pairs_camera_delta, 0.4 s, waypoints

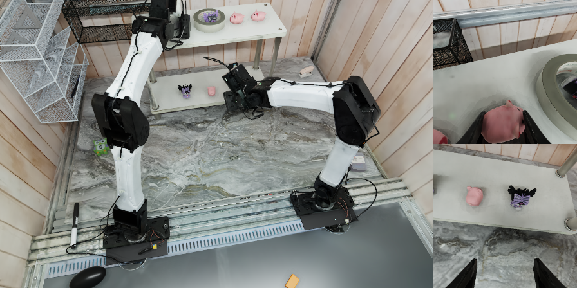R 74 -170 955, -13 -20 97, 96 -28 7, 61. L -122 -391 853, 10 -46 88, 99 9 -6, 38. Camera 831, 0 -58 -81

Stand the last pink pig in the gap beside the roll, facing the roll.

R: position x=+1 y=+0 z=+1 rotation rx=-0.2 ry=-0.3 rz=-0.6 grip=+1 | L: position x=-6 y=-3 z=-2 rotation rx=+1.5 ry=-1.4 rz=-2.1 grip=-24
